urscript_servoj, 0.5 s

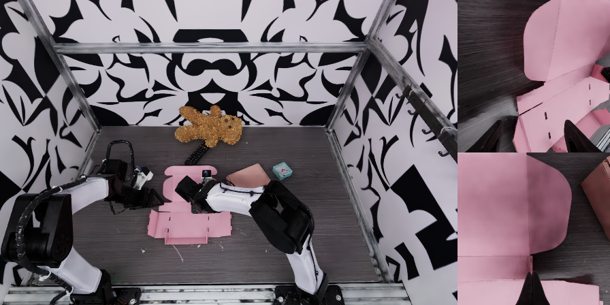R joints 54 117 79 -35 22 50, 311 9 43, 46 -1 -89, 0 -100 1, 1. L joints -2 94 50 -31 34 3, 307 205 56, 18 -56 -81, -19 -83 52, 66. Camera -120 -52 878, 63 -2 -78, -1 -100 1
servoj([0.9375, 2.0384, 1.3744, -0.6062, 0.3896, 0.8722]) # right
rq_move(253) # right
servoj([-0.0298, 1.6449, 0.8734, -0.5375, 0.5875, 0.0529]) # left
rq_move(77) # left

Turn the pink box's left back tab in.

rq_move(255) # right
servoj([-0.0247, 1.6456, 0.8570, -0.5193, 0.6318, 0.0665]) # left
rq_move(78) # left
